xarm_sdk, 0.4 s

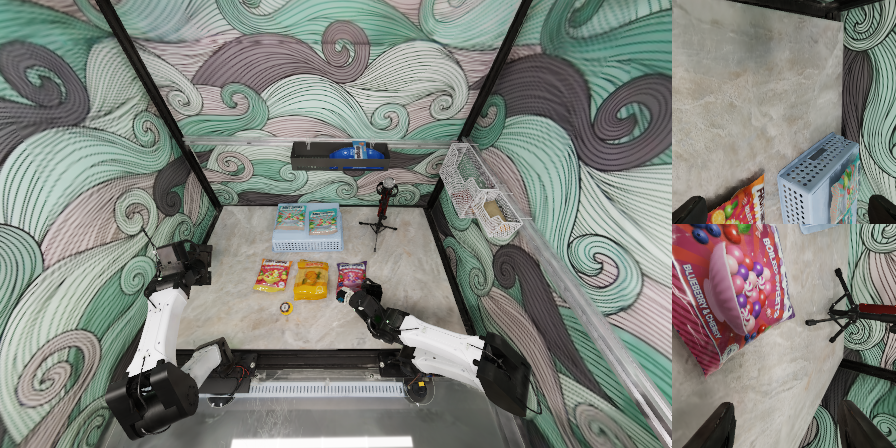R 232 -174 106, 85 1 -53, 53 -13 84, 57. L 294 393 197, 72 13 -68, 69 -8 72, 87. Camera -118 -49 894, 64 -1 -77, -1 -100 1
right.set_servo_cartesian([232.3, -174.0, 106.5, 122.5, -6.6, 86.7])
right.set_gripper_position(537)
left.set_servo_cartesian([294.0, 392.7, 196.7, 133.7, -8.6, 92.0])
left.set_gripper_position(817)

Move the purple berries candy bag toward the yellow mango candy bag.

right.set_servo_cartesian([244.2, -244.1, 118.6, 128.6, 0.3, 86.3])
right.set_gripper_position(762)
left.set_servo_cartesian([294.1, 392.7, 196.9, 133.6, -8.6, 92.1])
left.set_gripper_position(820)
